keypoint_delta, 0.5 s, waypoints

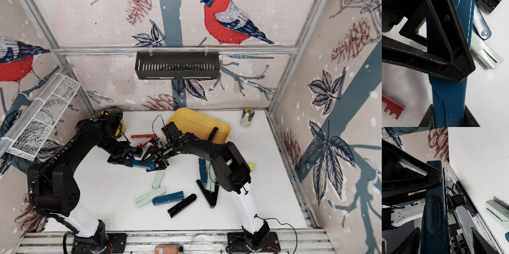R -194 718 391, -83 24 -50, 32 94 -8, 57. L -260 724 411, 43 90 -7, -26 5 -96, 28. Camera 869, 0 76 65, 100 0 0

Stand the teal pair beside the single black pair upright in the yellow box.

R501488503508534504486471512 L500498500508499521496501479
